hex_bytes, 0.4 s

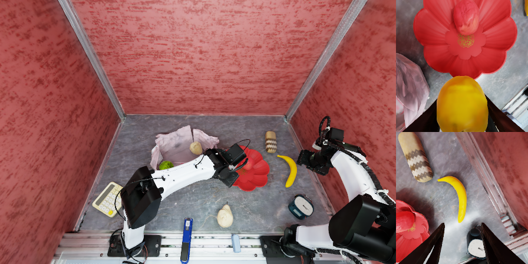R 496 653 341, 16 95 27, 86 0 -51, 59. L 134 683 302, 30 93 22, 70 -6 -71, 60. Camera 798, 1 77 63, 100 -1 0

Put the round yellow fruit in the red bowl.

8008008008008008005EB9F190B99E7E17F57416E8
